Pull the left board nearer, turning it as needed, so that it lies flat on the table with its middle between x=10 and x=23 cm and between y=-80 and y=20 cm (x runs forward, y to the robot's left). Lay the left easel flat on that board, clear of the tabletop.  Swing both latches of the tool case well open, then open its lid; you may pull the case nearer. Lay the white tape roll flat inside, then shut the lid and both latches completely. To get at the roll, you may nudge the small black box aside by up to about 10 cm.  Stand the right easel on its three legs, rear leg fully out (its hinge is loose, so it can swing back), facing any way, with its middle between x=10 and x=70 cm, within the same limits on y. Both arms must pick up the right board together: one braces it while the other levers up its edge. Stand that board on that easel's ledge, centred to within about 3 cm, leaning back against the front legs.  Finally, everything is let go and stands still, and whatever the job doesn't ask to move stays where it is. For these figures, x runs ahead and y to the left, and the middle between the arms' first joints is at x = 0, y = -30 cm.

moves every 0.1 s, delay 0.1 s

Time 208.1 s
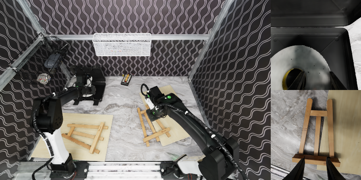C551 R522659332489597523591501541040 L409681402501575566600500498045

L500491501
L500494501
L500498501
hold
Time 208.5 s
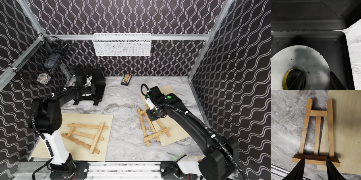C551 R522659332489597523591501541040 L410678403501574568600500498045

hold
L500507512
L502514523
L502523530
L502539528497500500490
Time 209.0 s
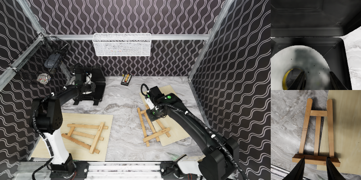C551 R522659332489597523591501541040 L410675407502571571600500497045

L501550515495500500490
L500550507495500500490
L500542503497500500490
L500537502
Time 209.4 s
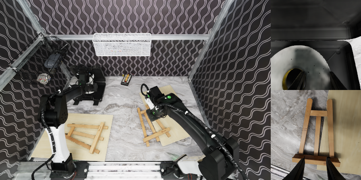C551 R522659332489597523591501541040 L410684413502572569600500497045

L500537500
L500541496496500500490
L500539494495500500490
L499535493494500500490
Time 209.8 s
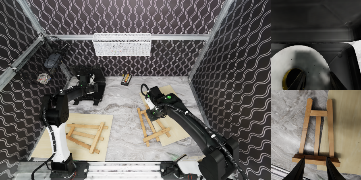C551 R522659332489597523591501541040 L410686414502570571600500497045

L499531494495500500490
L500529494495500500490
L500529494495500500514
L499530493494500500513
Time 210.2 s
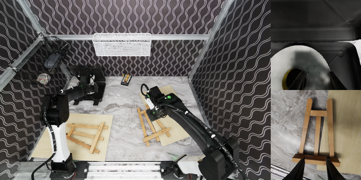C551 R522659332489597523591501541040 L410687414502570572600500497046

L499528493494500500511
L499521493495500500500
L500511495
L500505497
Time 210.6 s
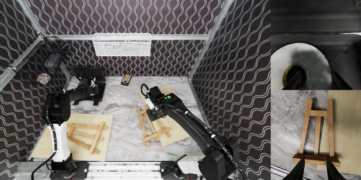C551 R522659332489597523591501541040 L410693414502572569600500497057

L500505497
L500504497
L500496495
L500487493
L500479491
L499471488
L499456482
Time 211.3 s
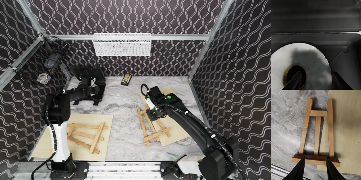C551 R522659332489597523591501541040 L410693412502573568600500497057

L499442478
L499430475503500500500
L499424475505500500500
L499427473505500500500
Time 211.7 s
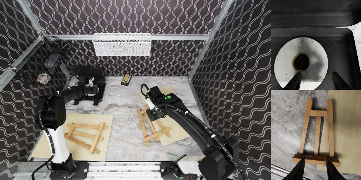C551 R522659332489597523591501541040 L410683405502576565600500497057

L499433471503500500500
L499452478
L500469487
L500481494
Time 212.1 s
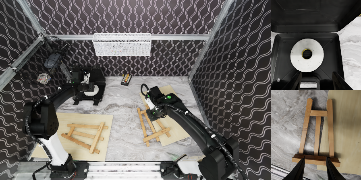C551 R522659332489597523591501541040 L410668398502574567600500497057

L500484497
L500482499504500500500
L500481500504500500500
L500481501505500500500
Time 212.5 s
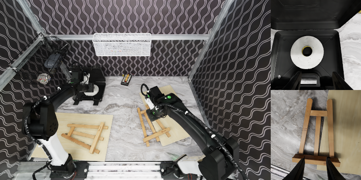C551 R522659332489597523591501541040 L410668397502576565600500497057

L500483501504500500500
L500487501503500500500
L500494501
L500498502
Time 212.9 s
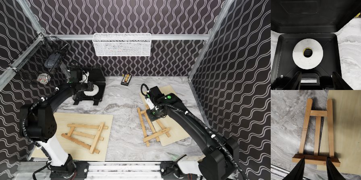C551 R522659332489597523591501541040 L410664397502574567600500497057

hold
hold
hold
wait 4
L500502500
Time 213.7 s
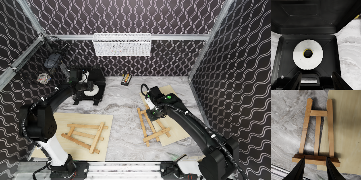C551 R522659332489597523591501541040 L410663397502573568600500497057

L500503500
L500503500
L495485505503501500460
L491466510506501499460
L487448516509501499460
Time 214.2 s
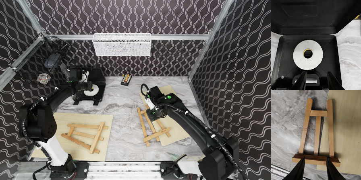C551 R522659332489597523591501541040 L410661398502573569600500497029

L483440519511501499482
L479443521511500500495
L480450523510499500500
L486471528505499500500
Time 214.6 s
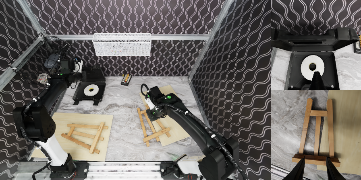C551 R522659332489597523591501541040 L405639405503561579600499497000

L490492534
L494517536495500500500
L496530535491500500500
L496522540497500500500
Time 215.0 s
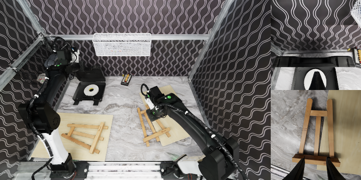C551 R522659332489597523591501541040 L403630417502555583600500498000

L497507548504500501500
L497508539505500501500
L497515528504500501500
L497534510497500500500
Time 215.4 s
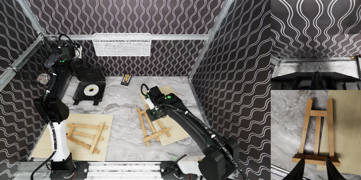C551 R522659332489597523591501541040 L403631431502552585600500497000

L498544503494500500500
L498539502495500500500
L498523501
L498525480487500501500
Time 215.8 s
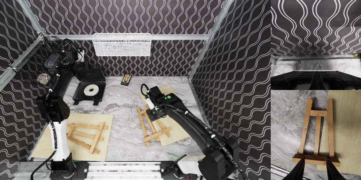C551 R522659332489597523591501541040 L403639432502555584600500497000

L497538457474500501500
L497539446469500501500
L497537442468500501500
L496528453477500501500
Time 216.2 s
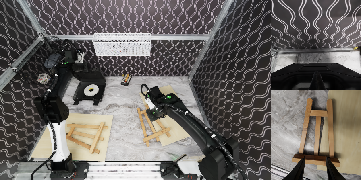C551 R522659332489597523591501541040 L403642425502564576600500497000

L495518464485500501500
L495522460489500501500
L494526454491500501500
L494532450493500501500
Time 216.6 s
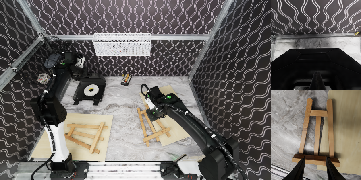C551 R522659332489597523591501541040 L403649413502576565600500497000

L493531455497500501500
L493532463499500501500
L493533467500500501500
L494532474501499501500
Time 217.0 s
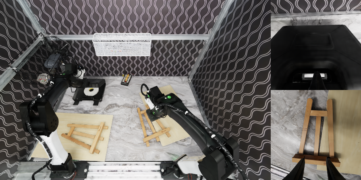C551 R522659332489597523591501541040 L403662397502582557600500497000

L494531478501499500500
L495527485501499500500
L494525490
L495523493502500500500
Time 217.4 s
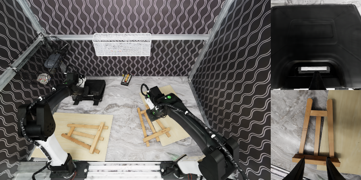C551 R522659332489597523591501541040 L402674389502584555600500497000

L495522494
L495520496502500500500
L496521498
L496525495499500500500
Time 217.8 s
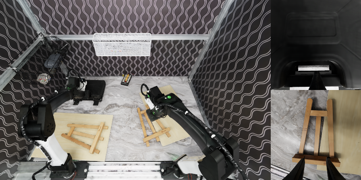C551 R522659332489597523591501541040 L402680387502583555600500497000

L496532491496500500500
L496530491495500500500
L496527491495499500500
L496521492496499500500
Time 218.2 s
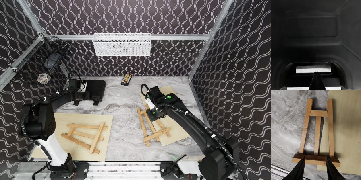C551 R522659332489597523591501541040 L402684387502583555600500497000

L496517493497499500500
L496516493497499500500
L496516493497499500500
L497503486494500500500
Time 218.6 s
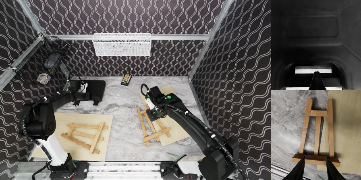C551 R522659332489597523591501541040 L402684387502583556600500497000

L499490478491501500500
L500456500507505500540
L500421524525508500540
L483425517538509501540
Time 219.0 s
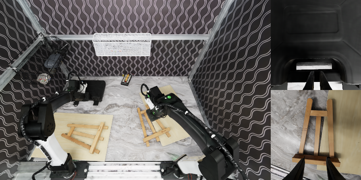C551 R522659332489597523591501541040 L401682385503583555600500495025

L466438503547508501517
L448494465531501500511
L440536446516495499500
L463524467510497500500
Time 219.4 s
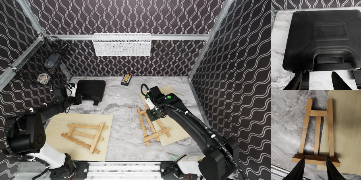C551 R522659332489597523591501541040 L387679377503566575600499497055

L486497493511501502500
L502473518514505504500
L505474519512506503500
L505480513509505502500
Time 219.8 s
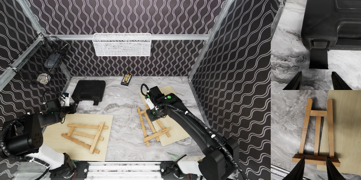C551 R522659332489597523591501541040 L379687369500564576600498501055

L504483510507504502500
L503485509506503501500
L502488506504502501500
L501490505
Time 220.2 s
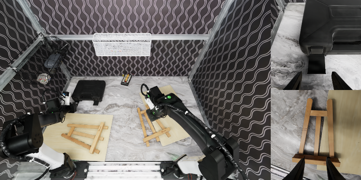C551 R522659332489597523591501541040 L380684371502561579600499498055

L500492503
L500493502
L499496501
L499498500
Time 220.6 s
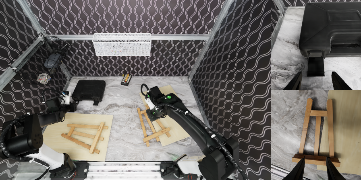C551 R522659332489597523591501541040 L381682372503559581600500497055

hold
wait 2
L498502508507499501500
L496503516515500502500
L497519514513500501500
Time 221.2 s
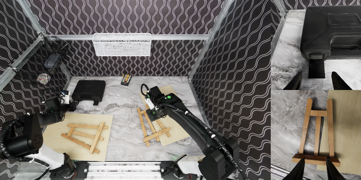C551 R522659332489597523591501541040 L380680374502555583600501497055

L501541506506500498500
L502540500502499497500
L501528500502499497500
L501520500501499497500
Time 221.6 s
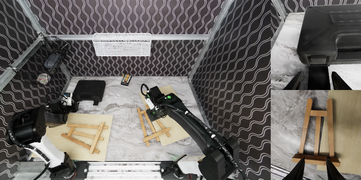C551 R522659332489597523591501541040 L380688377502549587600502497055

L502521499
L503522497497499497500
L503520495497499497500
L503516495497499497500
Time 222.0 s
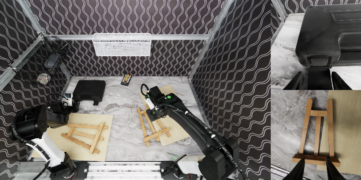C551 R522659332489597523591501541040 L379690379502547588600502497055

L502515495497499497500
L502517494496499497472
L502517494496499497472
L502516494496499498485
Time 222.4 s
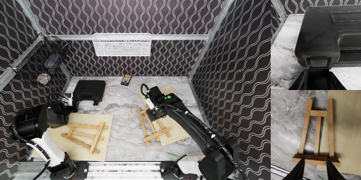C551 R522659332489597523591501541040 L380690379502546589600502497041

L501515493496499498489
L501515493495499498489
L501514493494499498489
L501514493494499498490
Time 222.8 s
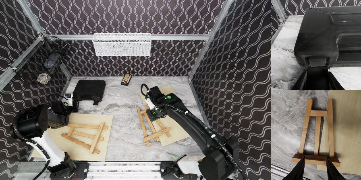C551 R522659332489597523591501541040 L380690379502544590600502497039

L501514493494499498490
L502523485484499497490
L504531477474499496490
L504527477468499497490
L504524475464499497490
L504522474462498497490
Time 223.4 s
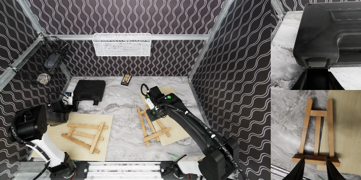C551 R522659332489597523591501541040 L380690379502553585600502496039

L504520473462498497490
L504518472463498498490
L504516471463498498490
L504515471464498498490
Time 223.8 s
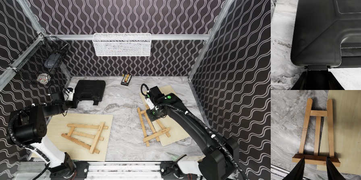C551 R522659332489597523591501541040 L380689380501573569600502496039

L503513471464498498490
L502507482469499499490
L501501491474499499490
L501502490481499499490
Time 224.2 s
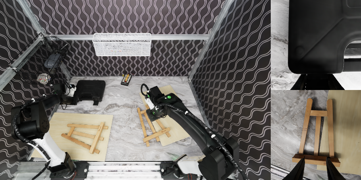C551 R522659332489597523591501541040 L380688380501588548600502496039

L501504488488499499490
L501504488493499499490
L501503489494499499490
L501503490494499499515
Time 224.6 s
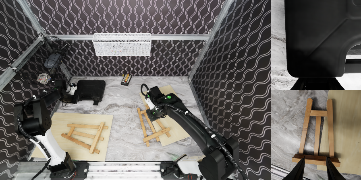C551 R522659332489597523591501541040 L380688380500591541600502496039

L501503490494499499515
L501503491496499499512
L498491507504500501500
L496484516509501502500
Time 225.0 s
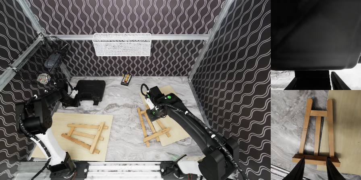C551 R522659332489597523591501541040 L381693373502596528600498498053

L496484517509501502500
L496487511518501502500
L496491503525501501500
L498494495530501501500
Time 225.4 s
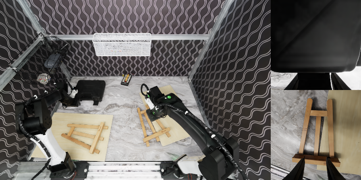C551 R522659332489597523591501541040 L381694373501594533600499498053

L496492499534501500500
L495487514538502501500
L497485521538502501500
L497485524537502501500
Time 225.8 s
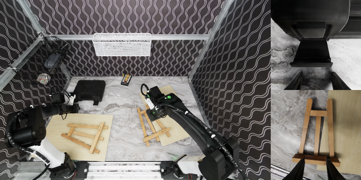C551 R522659332489597523591501541040 L381695368501582557600499498053

L498484524536502500500
L499485520527502500461
L498485518519502500461
L499486514513502500478
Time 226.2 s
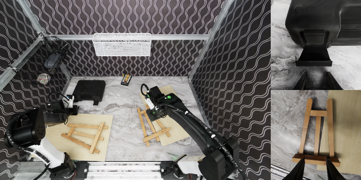C551 R522659332489597523591501541040 L381695371501565576600500498025

L499490509509502500500
L500496505505501499500
L500500502503501499500
hold
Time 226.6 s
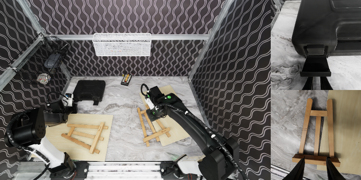C551 R522659332489597523591501541040 L381691374502558581600501497014

hold
hold
hold
hold
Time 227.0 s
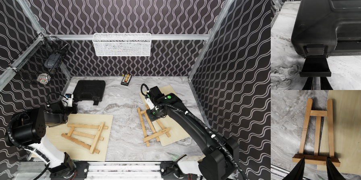C551 R522659332489597523591501541040 L381692374503557582600500497014

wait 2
L499501500
L498501501499498500500
L498501501
L498501501
L498491506
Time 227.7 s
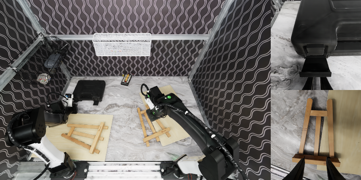C551 R522659332489597523591501541040 L381692374503557582600499497014

L498482511
L499473516
L498464519
L499468514
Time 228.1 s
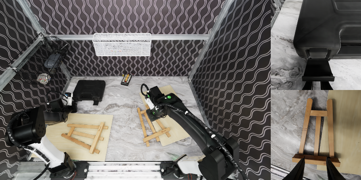C551 R522659332489597523591501541040 L380691376502560580600498498014

L500470512504500502500
L500469504505500502500
L500466497505500503500
L500468498506500503500
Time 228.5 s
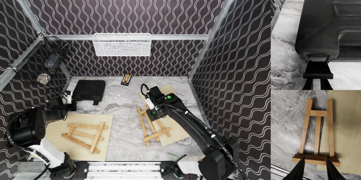C551 R522659332489597523591501541040 L380688376502562579600498499014

L500473500505500503500
L501482502504501502500
L501485503504501502500
L501485509504501502500
